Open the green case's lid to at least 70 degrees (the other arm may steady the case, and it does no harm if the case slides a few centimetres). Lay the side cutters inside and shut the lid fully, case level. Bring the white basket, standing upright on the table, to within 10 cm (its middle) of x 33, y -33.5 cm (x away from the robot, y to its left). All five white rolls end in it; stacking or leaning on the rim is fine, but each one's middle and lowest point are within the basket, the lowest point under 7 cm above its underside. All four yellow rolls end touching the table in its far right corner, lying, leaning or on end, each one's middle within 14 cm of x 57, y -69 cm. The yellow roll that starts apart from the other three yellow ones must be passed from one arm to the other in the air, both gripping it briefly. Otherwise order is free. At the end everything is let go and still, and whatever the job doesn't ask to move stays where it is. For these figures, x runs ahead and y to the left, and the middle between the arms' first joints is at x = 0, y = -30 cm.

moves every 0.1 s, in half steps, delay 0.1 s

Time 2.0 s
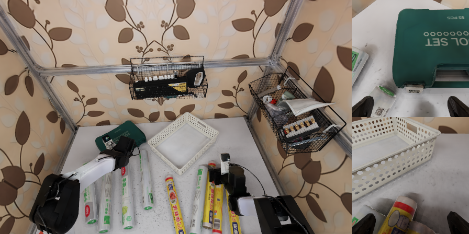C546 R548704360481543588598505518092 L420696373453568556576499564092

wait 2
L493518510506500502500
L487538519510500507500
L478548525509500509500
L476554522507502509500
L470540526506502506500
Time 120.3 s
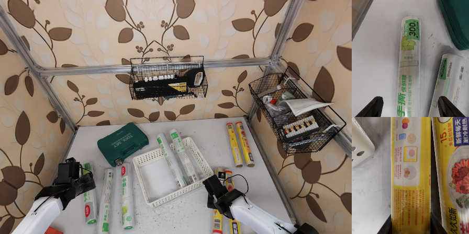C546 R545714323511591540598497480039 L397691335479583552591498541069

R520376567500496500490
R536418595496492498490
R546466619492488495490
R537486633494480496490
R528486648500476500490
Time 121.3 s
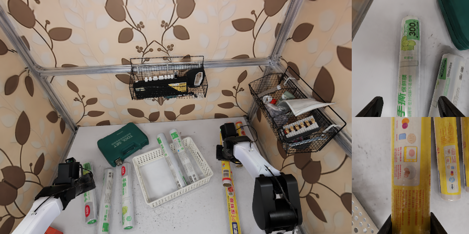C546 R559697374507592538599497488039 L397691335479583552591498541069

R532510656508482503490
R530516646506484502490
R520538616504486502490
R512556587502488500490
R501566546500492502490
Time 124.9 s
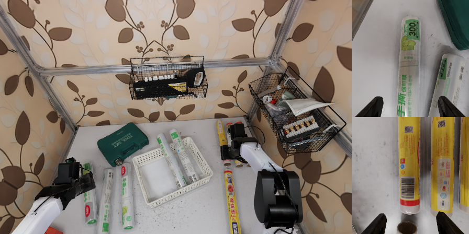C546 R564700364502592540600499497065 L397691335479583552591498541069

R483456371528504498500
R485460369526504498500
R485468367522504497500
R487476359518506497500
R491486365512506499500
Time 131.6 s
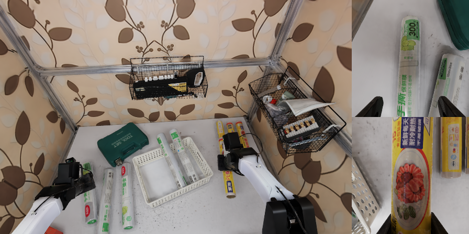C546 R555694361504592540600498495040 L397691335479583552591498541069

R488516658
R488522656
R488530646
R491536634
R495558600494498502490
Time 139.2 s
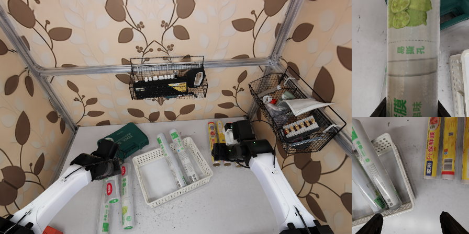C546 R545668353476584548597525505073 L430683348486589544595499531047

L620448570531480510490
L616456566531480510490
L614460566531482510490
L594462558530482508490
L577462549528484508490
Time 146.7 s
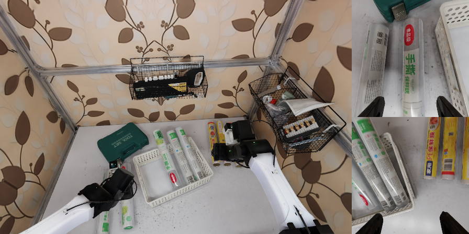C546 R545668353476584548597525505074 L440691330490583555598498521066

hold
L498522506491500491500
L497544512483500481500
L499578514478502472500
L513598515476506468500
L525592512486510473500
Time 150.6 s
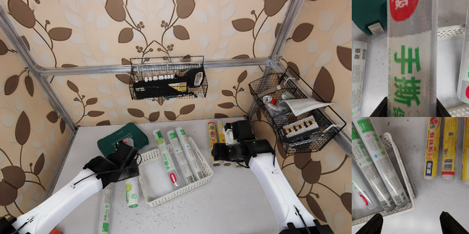C546 R545668353476584548597525505074 L454674346500586551596487523047

L556468592526468530490
L546498587526468530490
L529514574522472526490
L525512572521478519490
L522516560521484513490
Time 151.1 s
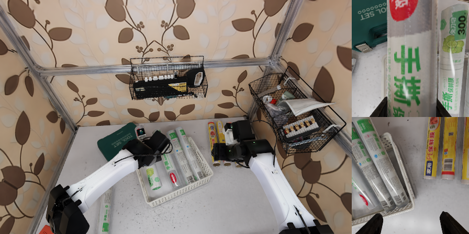C546 R545668353476584548597525505074 L468676360482581556594497533047

L521526549521486509490
L514546531521490509490
L511562521522492507490
L503568512520494507490
L503560514522494505490
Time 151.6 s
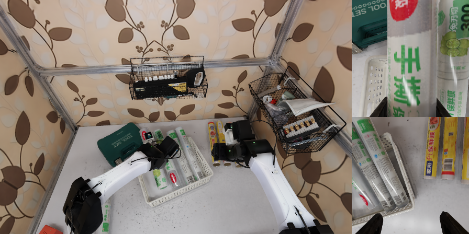C546 R545668353476584548597525505074 L471690362476578558593502536047

L509542521524494502490
L513536523524494502490
L520524527522494501490
L526518532518494503490
L518508529516494505490
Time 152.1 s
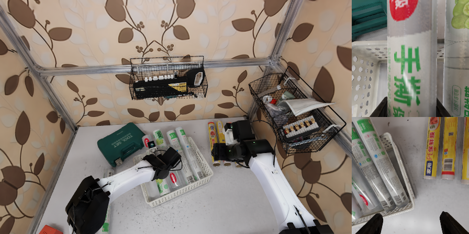C546 R545668353476584548597525505074 L474700362476575562593500536047

L510494529516494503490
L504486524514494501490
L501486522512494503490
L501486522512494503490
L501486522512494503490
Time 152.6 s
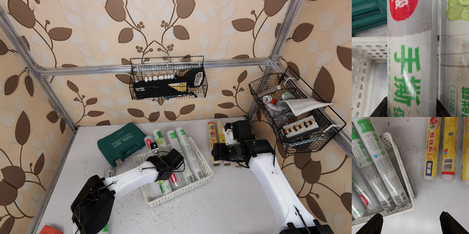C546 R545668353476584548597525505074 L475700363475573563593500537047

L499488518510496503490
L497492512508496503490
L497494508506498502490
L498496506
hold
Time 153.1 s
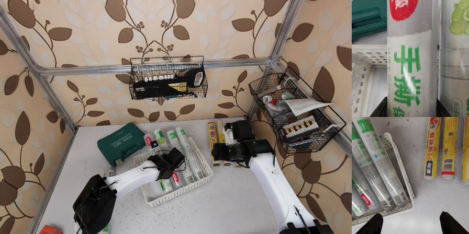C546 R545668353476584548597525505074 L475699365473570566592499539047

hold
hold
hold
L502502498498500500514
L502502498498500500512
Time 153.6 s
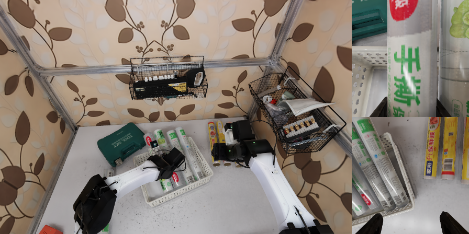C546 R545668353476584548597525505074 L475699366473570566592499539048

L502502498498500500509
L498512494
L497516490492502501500
L497516490492502501500
L506494466494502502500
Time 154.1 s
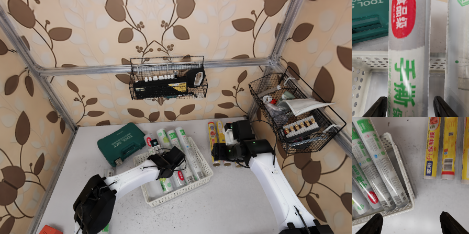C546 R545668353476584548597525505074 L476697367473568568592497540058

L516470445494502502500
L504442412492504499500
L487414389494506498500
L429420393494508494500
L382448404493508491500
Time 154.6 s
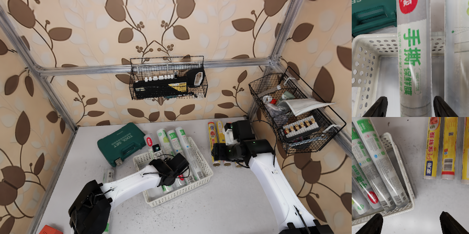C546 R545668353476584548597525505074 L477692354474571566593500536058

L355486418486512493508
L358502434486516493508
L370506439489520491500
L378504438489524489500
L382502438491526489500
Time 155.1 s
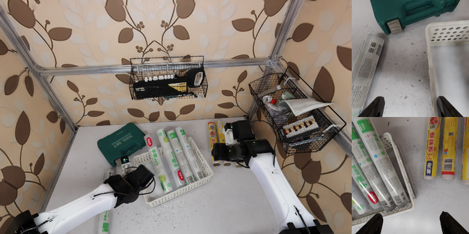C546 R545668353476584548597525505074 L443690334478577560595502532066

L384504438489528489500
L400506443491530491500
L415510448490530493500
L447510460490530495500
L468512470490528495500
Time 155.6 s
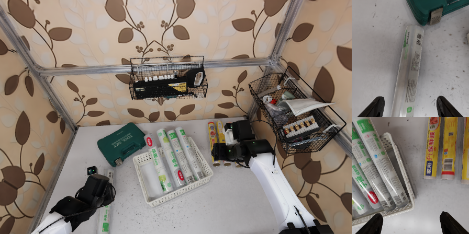C546 R545668353476584548597525505074 L419690324485580557596499527066

L493510482492526495500
L507510488496520496500
L513506493498516496500
L510502495500510496500
L508500497502508496500
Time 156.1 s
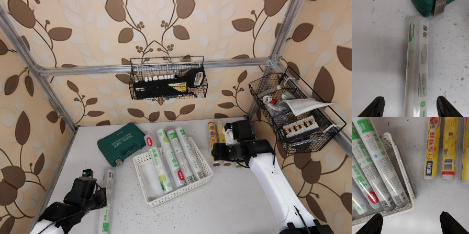C546 R545668353476584548597525505074 L416691321490583555598499519066

L506500496502506496500
L504500498
hold
hold
L502498504
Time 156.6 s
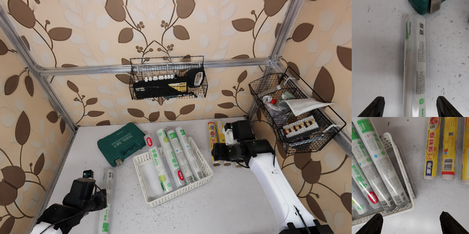C546 R545668353476584548597525505074 L417692320493583555599498516066

L502496504
L500498504
hold
hold
hold
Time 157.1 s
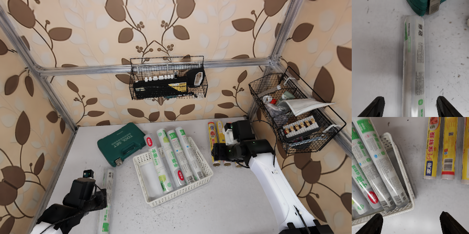C546 R545668353476584548597525505074 L417691321494583556599497515066

hold
hold
L501528508488498499500
L505556518476498496500
L507588522470500496500
L510602525470502494500
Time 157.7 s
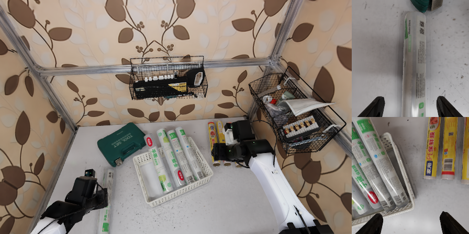C546 R545668353476584548597525505074 L417700322493589546599499517066

L513588521486502493500
L511570517498502494500
L509554515504502496500
L507542514506502496500
L505522516506502498500
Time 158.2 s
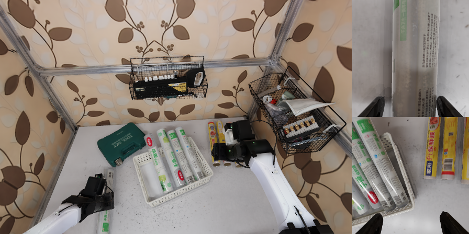C546 R545668353476584548597525505074 L418714323495592539599499517066

L505510512
L503502510
L502504502
L502506498
L500508496
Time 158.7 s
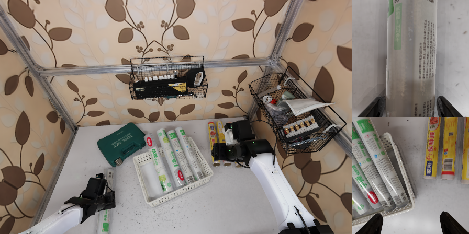C546 R545668353476584548597525505074 L418716325495591542599497517066

L500506496
L500504496
hold
hold
L500502498498500500469
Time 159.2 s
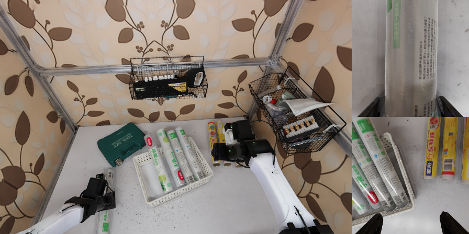C546 R545668353476584548597525505074 L418716325495591541599498516066

L500502498498500500469
L500502498498500500484
L502500498498500500489
L502500498498500500489
L500500498500500500489
L502470500
L502438500
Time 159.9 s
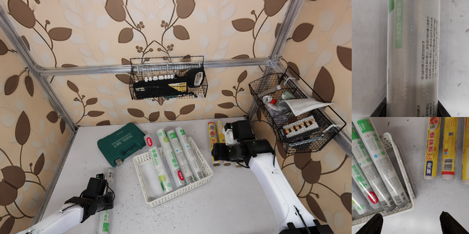C546 R545668353476584548597525505074 L418716325495591541599498516047

L517394513504498500490
L532360532510494501490
L558350562520490501490
L569362573524484504490
L573384575522476507490
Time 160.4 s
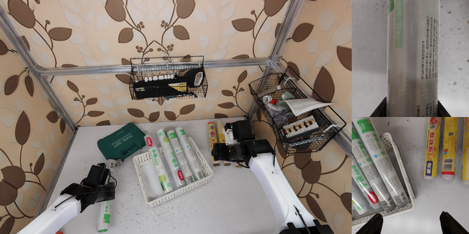C546 R545668353476584548597525505074 L425697330496590543599497515047

L571398577521472509490
L574406587527466510490
L578410595535464510490
L574430595538464509490
L566446591538466509490
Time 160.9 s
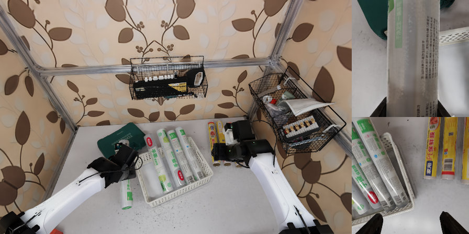C546 R545668353476584548597525505074 L448682348487585551597500524047

L549456577534470508490
L542456569532474506490
L538466561530478504490
L536476555528482504490
L526504536526486504490
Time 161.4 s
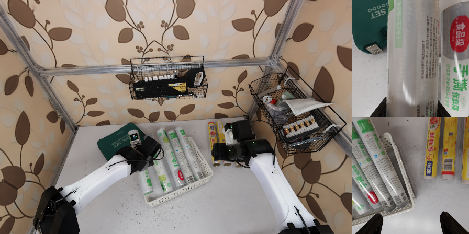C546 R545668353476584548597525505074 L458683359479580556594501534047

L515526519524490504490
L505534510526490502490
L503540508526492502490
L507532514526492500490
L511524519528492500490
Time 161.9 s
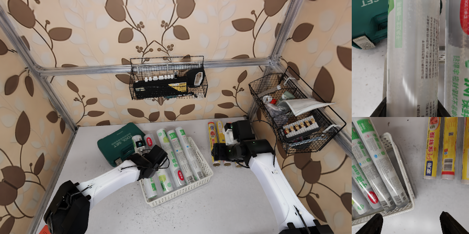C546 R545668353476584548597525505074 L460695358475578558593504536047

L511514519526492498490
L509510519526492500490
L507498516522494497490
L503494514518494499490
L503492512512496499490
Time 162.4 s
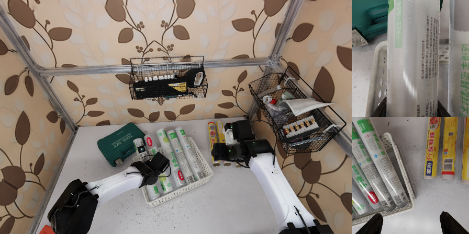C546 R545668353476584548597525505074 L461701359474573563593501537047

L501492510510496499490
L501492510510496501490
L501492508510496501490
L499492508508496501490
L498492506506496500490
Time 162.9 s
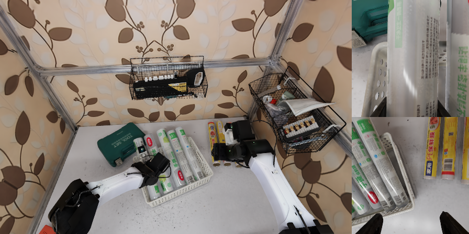C546 R545668353476584548597525505074 L462701359474572565593499538047

L498492504
L498492502
L498492502
L500494502
L500494500
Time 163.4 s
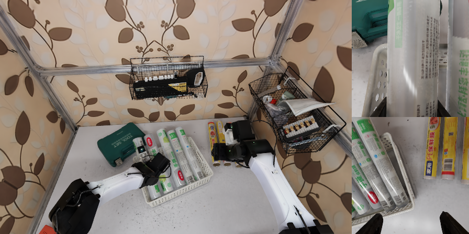C546 R545668353476584548597525505074 L461701360473571565592499539047

L502496500
L502496500
L502496500
L500496502
L500496502
L500496500
hold
L500496500
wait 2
L500496502500502500514
L500496500500502500511
